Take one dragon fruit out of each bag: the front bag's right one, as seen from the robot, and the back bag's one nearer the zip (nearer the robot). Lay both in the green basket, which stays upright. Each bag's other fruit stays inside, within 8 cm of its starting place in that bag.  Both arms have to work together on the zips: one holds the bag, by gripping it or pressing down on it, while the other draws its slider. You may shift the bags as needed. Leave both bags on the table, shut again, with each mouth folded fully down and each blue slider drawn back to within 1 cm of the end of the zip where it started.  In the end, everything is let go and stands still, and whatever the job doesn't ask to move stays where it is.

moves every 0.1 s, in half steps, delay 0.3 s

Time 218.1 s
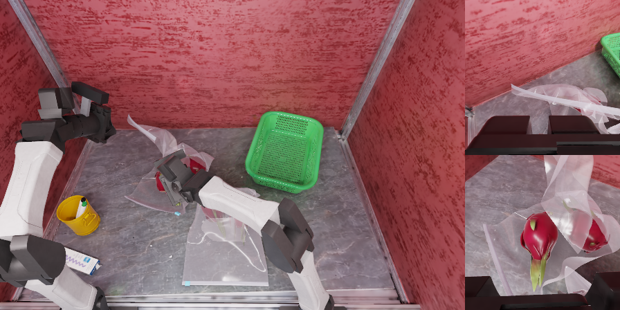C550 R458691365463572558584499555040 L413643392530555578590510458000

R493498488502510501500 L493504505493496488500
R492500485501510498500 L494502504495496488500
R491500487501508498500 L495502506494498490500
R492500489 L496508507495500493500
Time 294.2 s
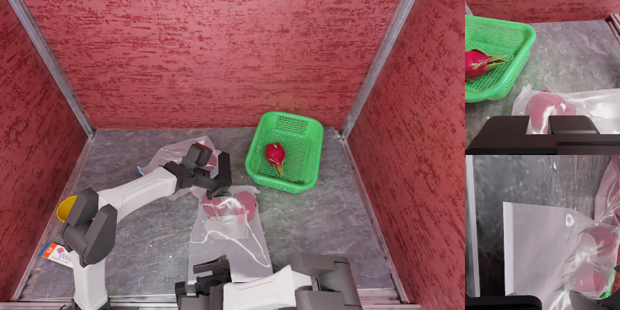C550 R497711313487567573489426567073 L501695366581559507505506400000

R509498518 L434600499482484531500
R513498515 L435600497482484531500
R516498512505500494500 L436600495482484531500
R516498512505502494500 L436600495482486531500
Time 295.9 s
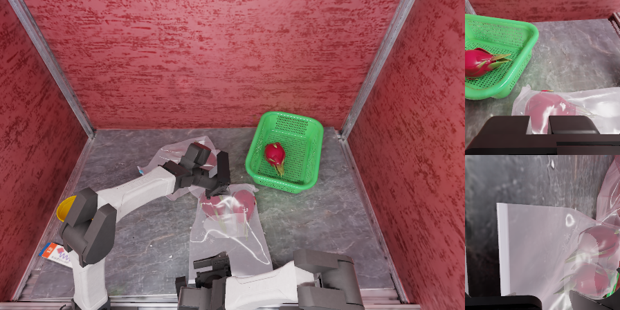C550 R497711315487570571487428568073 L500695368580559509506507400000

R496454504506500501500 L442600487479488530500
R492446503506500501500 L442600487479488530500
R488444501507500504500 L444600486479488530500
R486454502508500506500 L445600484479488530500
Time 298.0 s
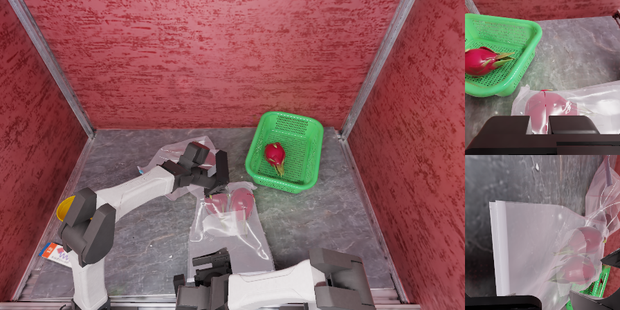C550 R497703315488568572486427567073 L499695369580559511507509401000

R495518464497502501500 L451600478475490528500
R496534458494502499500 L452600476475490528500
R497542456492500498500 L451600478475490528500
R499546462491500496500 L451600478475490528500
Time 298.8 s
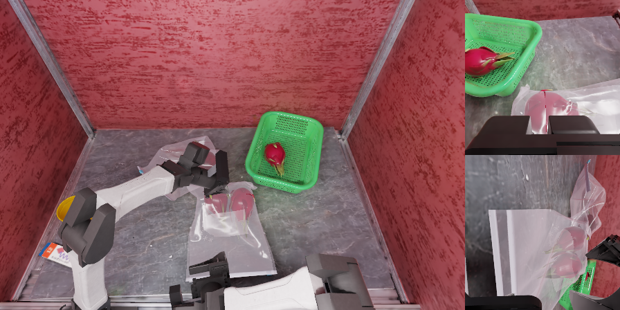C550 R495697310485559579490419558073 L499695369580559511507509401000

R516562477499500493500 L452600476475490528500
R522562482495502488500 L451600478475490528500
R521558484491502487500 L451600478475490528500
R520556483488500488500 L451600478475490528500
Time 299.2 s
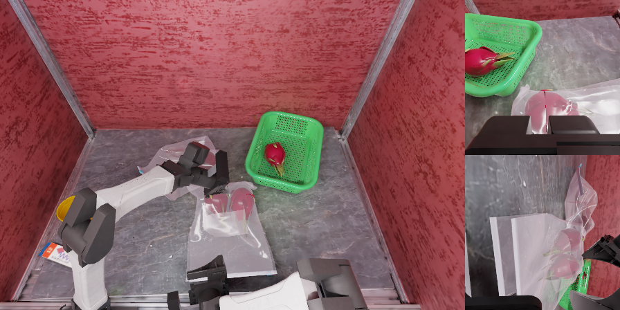C550 R494698308483553583493415553073 L499695369580559511507509401000

R520554483487500487500 L451600478475490528500
R520554481487498487500 L452600476475490528500
R517550484486498488500 L451600478475490528500
R512538486486500493500 L451600478475490528500
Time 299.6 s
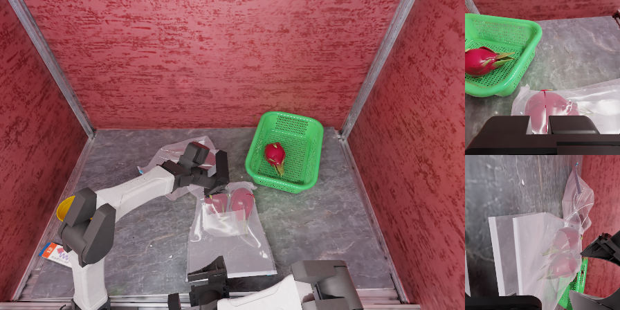C550 R494699308484551585493414550073 L499695369580559511507509401000

R504522488488500496500 L452600476475490528500
R502512492492500498500 L451600478475490528500
R500506496 L451600478475490528500
L451600478475490528500
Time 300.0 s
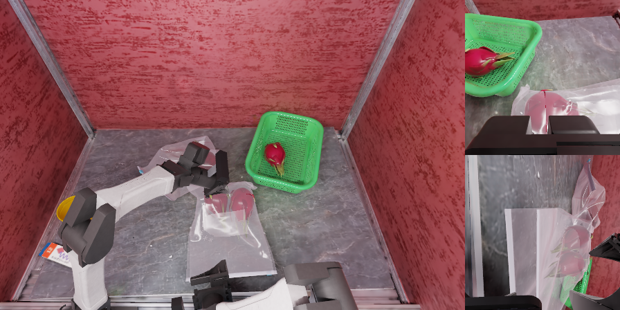C550 R496705307487555583489416554073 L499695369580559511507509401000

L451600478475490528500
L451600478475490528500
L452600476475490528500
L452600476475490528500
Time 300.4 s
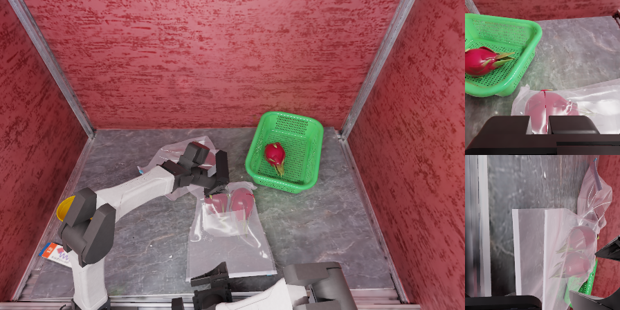C550 R496706306487557581489418556073 L499695369580559511507509401000

R501498512 L451600478475490528500
R502498523 L451600478475490528500
R506496532 L451600478475490528500
R510492538 L451600478475490528500
R509488540 L451600478475490528500
R505482540 L451600478475490528500
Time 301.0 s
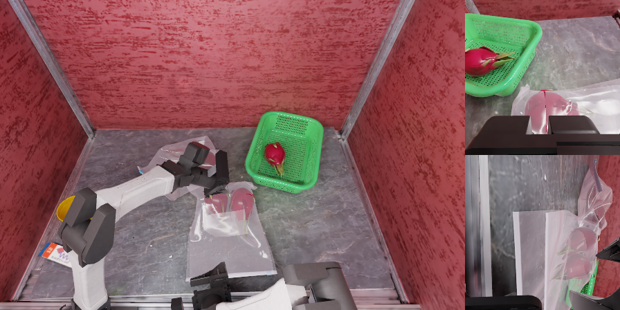C550 R496707307486557581490418556073 L499695369580560511507509401000

R507480539 L451600478475490528500
R507482539 L452600476475490528500
R506464528 L451600478475490528500
R505446518 L451600478475490528500
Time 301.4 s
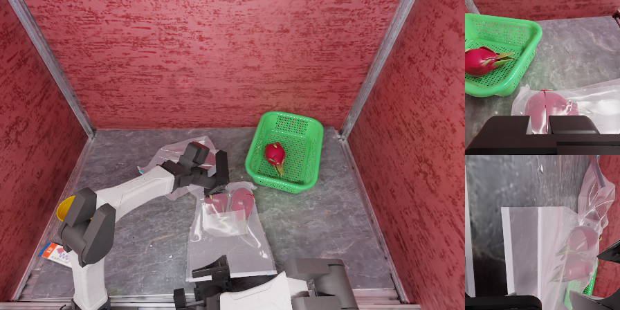C550 R497708312487557581489418556073 L499695369580560511507509401000

R502426510 L452600476475490528500
R493412505501498507500 L451600478475490528500
R482398500500500513500 L451600478475490528500
R482390496502500514500 L451600478475490528500
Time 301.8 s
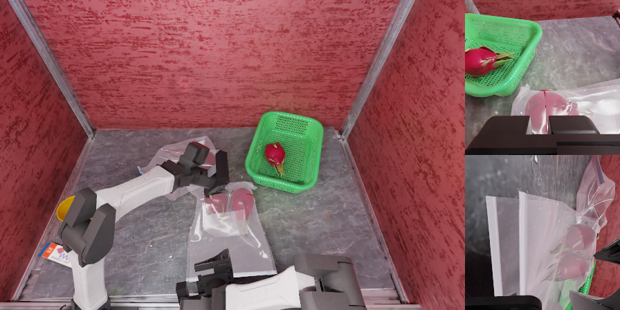C550 R500704316489557581484418556073 L499695369580560511507509401000

R483418498501502516500 L451600478475490528500
R484448501500502518500 L452600476475490528500
R488468501502502514500 L452600476475490528500
R493472501501500512500 L451600478475490528500
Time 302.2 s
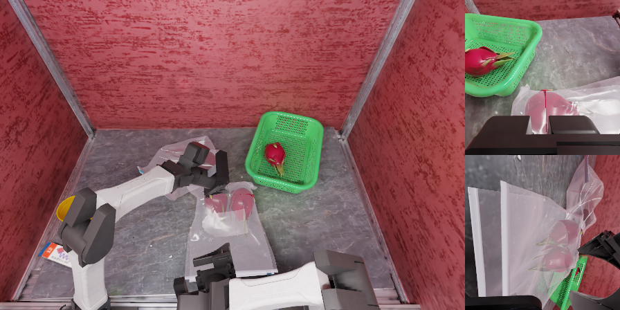C550 R499691316490558581483419556073 L499695369580560511507509401000

R493472501501500512500 L451600478475490528500
R493472501501500512500 L451600478475490528500
R493476501502500510500 L452600476475490528500
R495482502501500507500 L451600478475490528500
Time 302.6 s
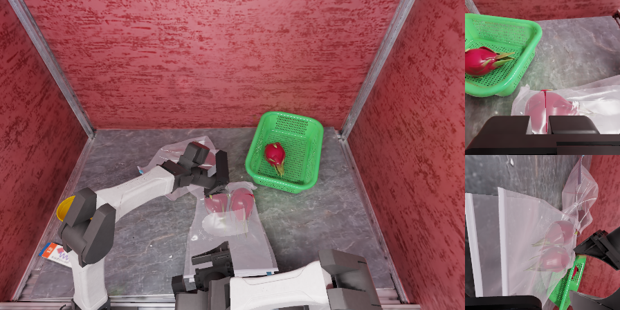C550 R499690315489557581485418556073 L499695369580560511507509401000

R497492501 L451600478475490528500
L451600478475490528500
L451600478475490528500
L451600478475490528500
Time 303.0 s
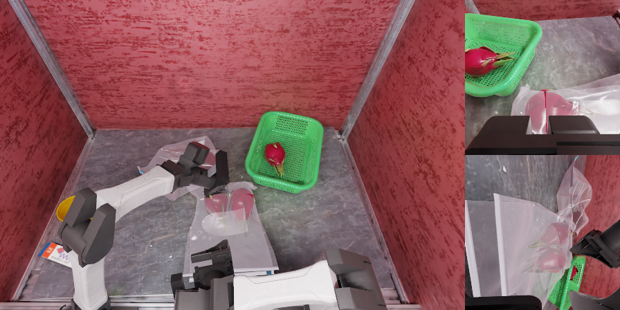C550 R498688315487557581488418556073 L499695369580560511507509401000

R501484503 L463574484475490528500
R501470503 L477546489475490528500
R498460504 L491520500480490523500
R498472504 L492522507486488520500
R498466504 L496500509493490514500
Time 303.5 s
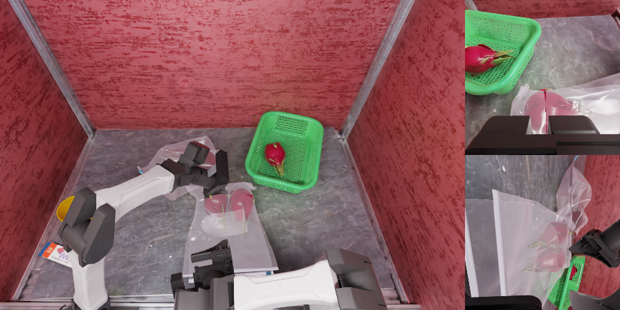C550 R498686315487557581488418556073 L498695368578562509507506400000

R502456505 L501478512495492511500
R498442513 L495462515496494507500
R496436518 L493446523503494499500
R499444520 L473438536506494492500
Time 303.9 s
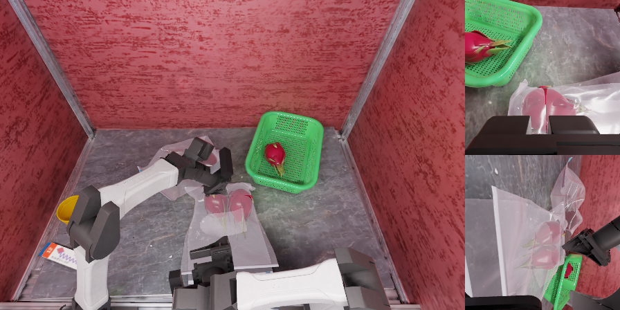C550 R498680315487557581488418556073 L497695368572569506510499400000

R503452521 L453438546506494487500
R504460520 L433434554507494486500
R502476514 L448434548509496487500
R502474519 L453422541513500482500
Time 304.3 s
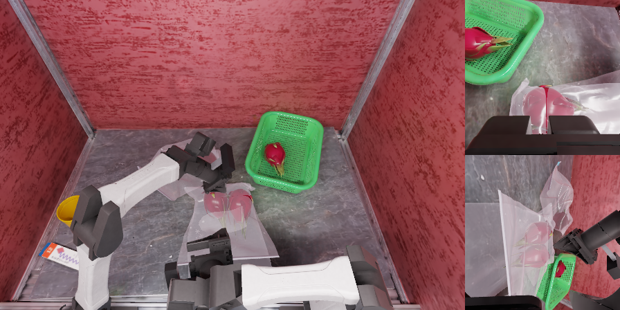C550 R497670317485556581490417555073 L495692369569572506511497401000

R502470523 L453412537512502479500
R502462528 L444404537513502478500
R499454533 L422382549518496469500
R499448538496498494500 L410366547520492463500
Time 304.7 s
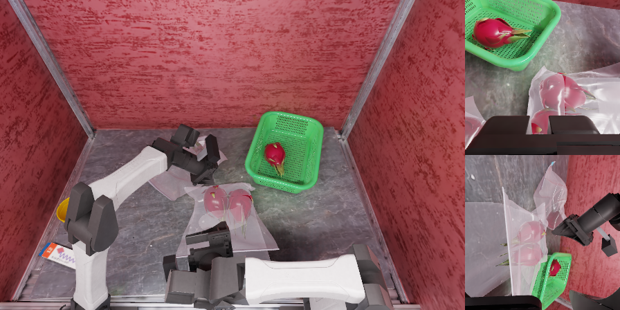C550 R497664319485556582490417555073 L485691375570571508516494401000

R499466529496498494500 L430352530519494465500
R497490516497496492500 L459348515519498471500
R497512505496496489500 L486362506519502476500
R498516504495496491500 L504376500516506481500
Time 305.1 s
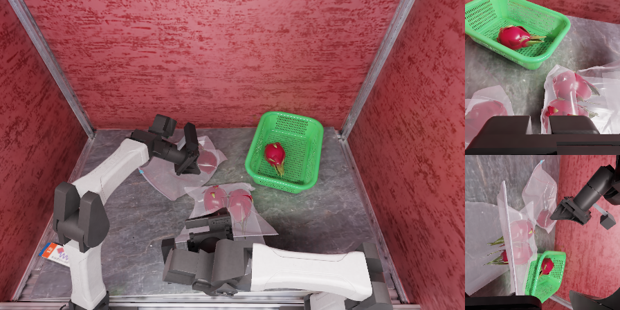C550 R497654324485555583493416554073 L472683383577563513522494403000

R498516504495498493500 L510392494512504486500
R498516504495498493500 L511402501512502488500
R498514504496500494500 L511424501508502493500
R497512501 L509442500504500493500
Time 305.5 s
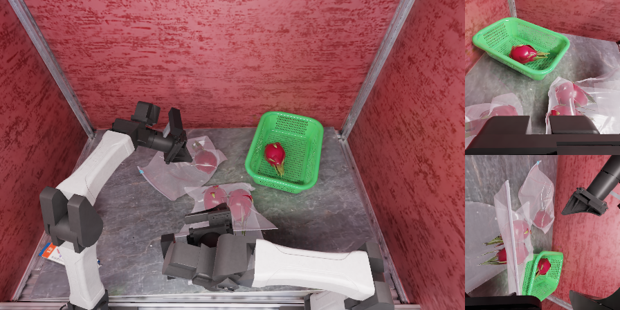C550 R497653325485555582491416554073 L469669385581556516522495403000

R497510501 L510458503503500495500
R497510501 L511470501
R497506501 L512472499
L511468501
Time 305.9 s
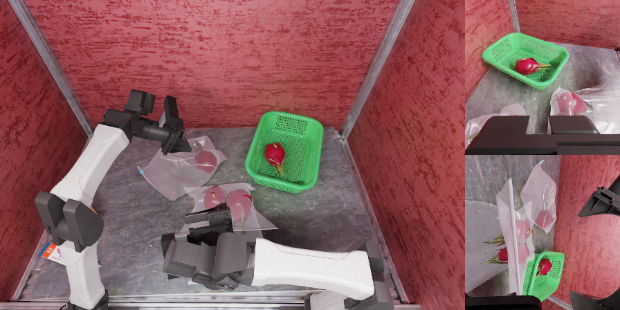C550 R497653325485556582490417555073 L469658385583553519522500403000

L509466500
L506472501
L504480500
L504484500
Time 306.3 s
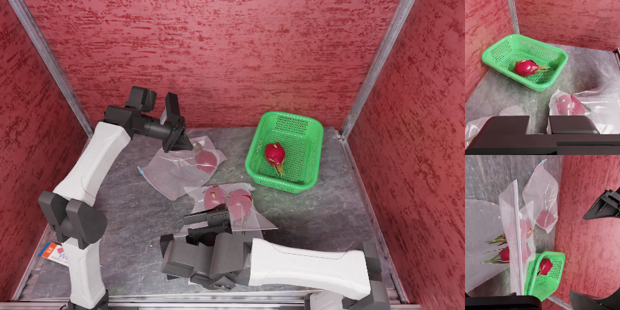C550 R496654325486557581489418555073 L471655386583553518522499402000

L503486499
L503486499
L503486499
L503486499
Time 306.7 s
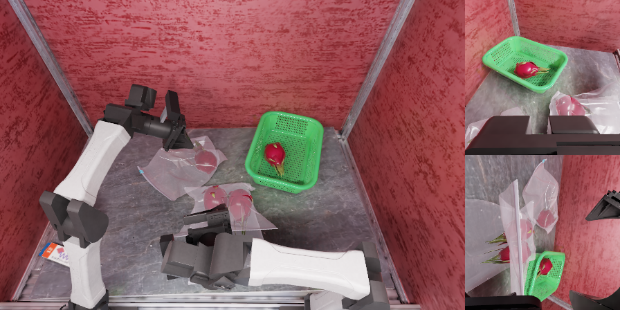C550 R496654325486557581488418555073 L471655386583553518522499402000

L503490499
L503496499
hold
hold
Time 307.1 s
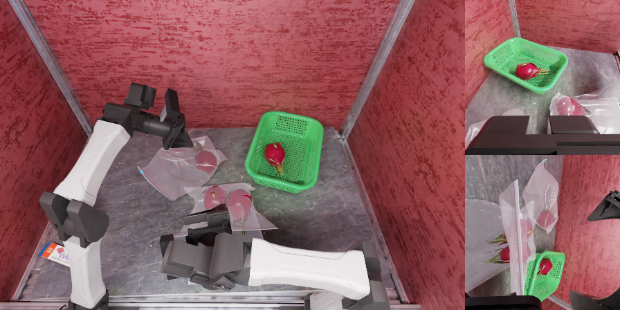C550 R496654325486557581488418555073 L471653386583552519522499403000

hold
hold
hold
R503480521500502504500
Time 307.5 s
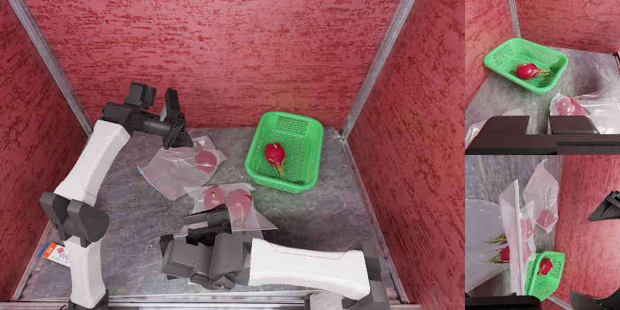C550 R496654325486557581488418555073 L472653386583552519522499403000

R504460542499506506500
R503442557499506511500
R499436557497504510500
R497444561497504510500
R495452564495506511500
R495458569494508513500
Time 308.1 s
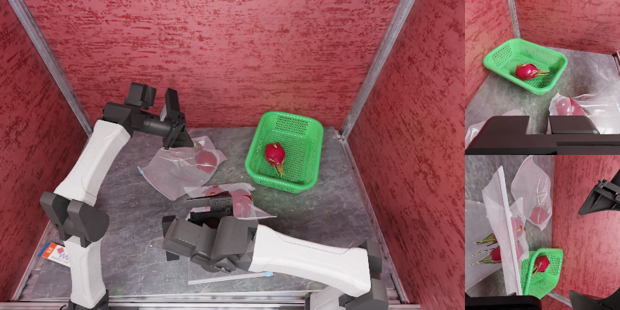C550 R498648333489556582496417556073 L472653386584552518522499402000

R492460570495508515500
R491474545496504509500
R493480546495504511500
R494482557494508513500
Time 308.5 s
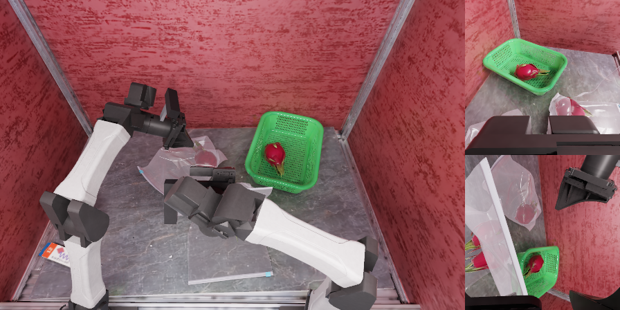C550 R498639345491555583508418556073 L472653386584552518522499402000

R493480572496512518500
R497482574495512520500
R493492555494508517500
R491498536495506515500
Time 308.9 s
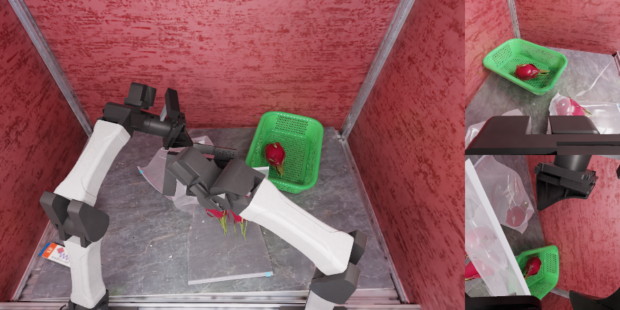C550 R498634355494556583519419556073 L472653386584552518522499402000

R491510487497506516500
R495518446497506516500
R506524420497510516500
R505504431501508516500
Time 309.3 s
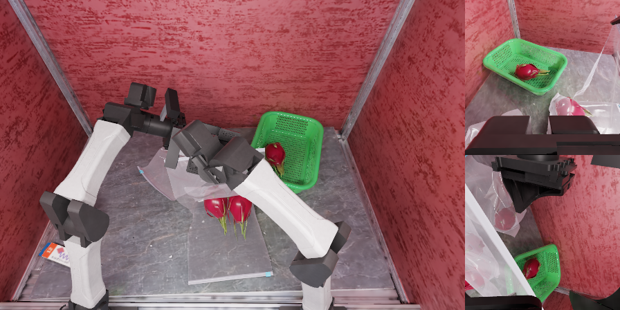C550 R499633364496557582529422556073 L472653386584552518522499402000

R516496427504510520500
R524502425504514520500
R522514410503514521500
R514508436505512518500
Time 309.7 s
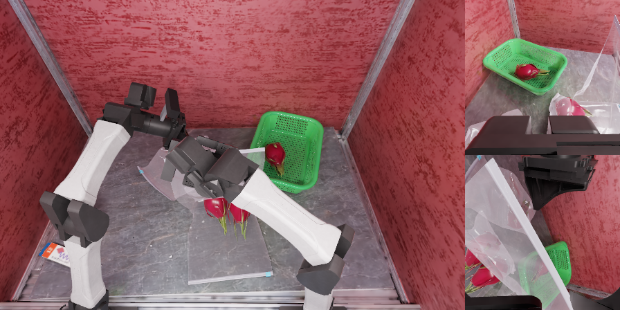C550 R498638356496560580533426558073 L472653386584552518522499402000

R513520442502512523493
R511534441499510529493
R509544428497508534500
R505526445497506530500
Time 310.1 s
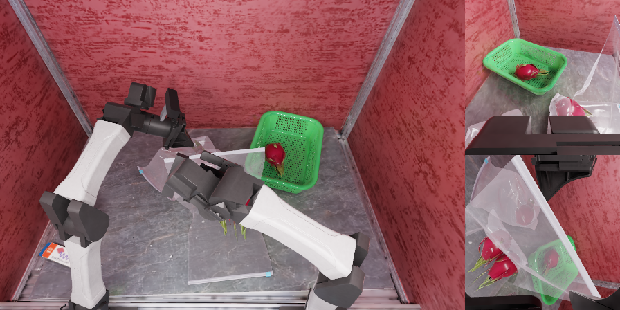C550 R499641345495560580541428557070 L472653386584552518522499402000

R504534451495508533493
R502550452495508538494
R501560447491506536500
R502560459491516536500
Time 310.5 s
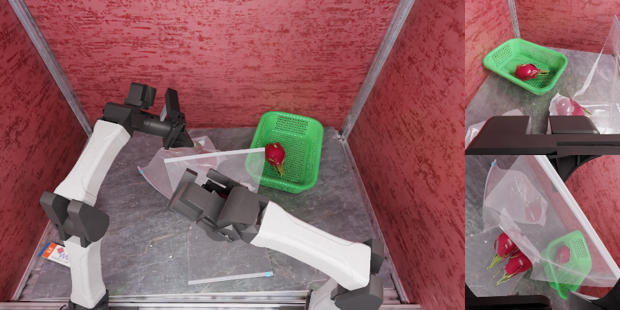C550 R500648336491561579551434556063 L472653386584552518522499402000

R503558475491528536500
R504564491491536536494
R505566503492540539494
R508566511492542539500
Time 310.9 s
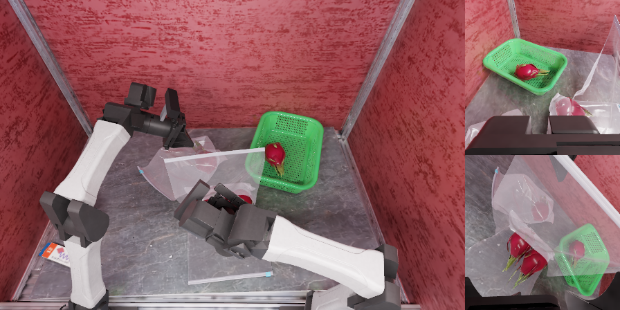C550 R501657331487561578563445554060 L472653386584552518522499402000

R514566516493544537500
R514568518493544537495
R512570517491542536495
R510572516491542536500
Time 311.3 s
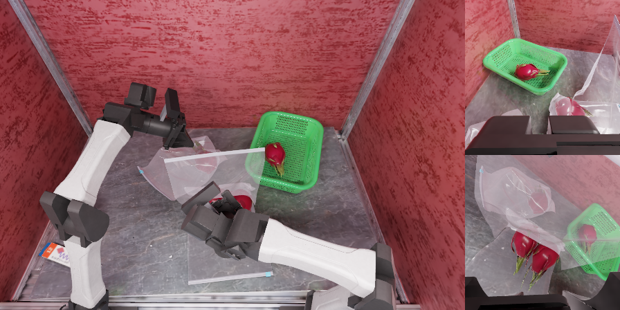C550 R501668332493563578581458541054 L472653386584552518522499402000

R507576517489542535500
R505576513489538530495
R504572511489534526495
R502564505490528524500
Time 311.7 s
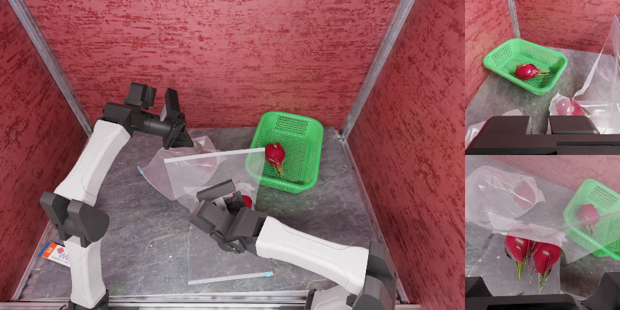C550 R503677337500564577594474522049 L472653386584552518522499402000

R500544500493518519500
R501538498493516514500
R501536498494514513500
R502540501493514510500
